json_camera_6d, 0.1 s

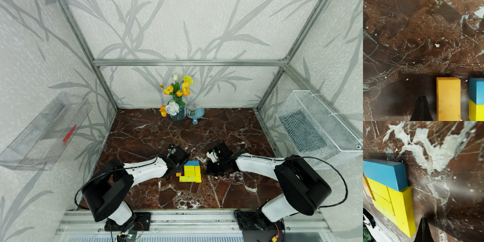R 135 295 772, -56 55 62, 83 37 42, 0. L -51 260 793, 0 27 96, 100 -2 1, 0. Camera 796, 0 -64 -77
{"right": {"position": [0.135, 0.295, 0.772], "rotation": [0.007, -0.750, 0.662, 0.829, 0.375, 0.416], "gripper": 0.000}, "left": {"position": [-0.051, 0.260, 0.793], "rotation": [-0.021, -0.963, 0.268, 1.000, -0.020, 0.008], "gripper": 0.000}}

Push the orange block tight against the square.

{"right": {"position": [0.132, 0.290, 0.773], "rotation": [0.000, -0.767, 0.641, 0.819, 0.368, 0.440], "gripper": 0.000}, "left": {"position": [-0.051, 0.260, 0.793], "rotation": [-0.022, -0.963, 0.267, 1.000, -0.020, 0.008], "gripper": 0.000}}
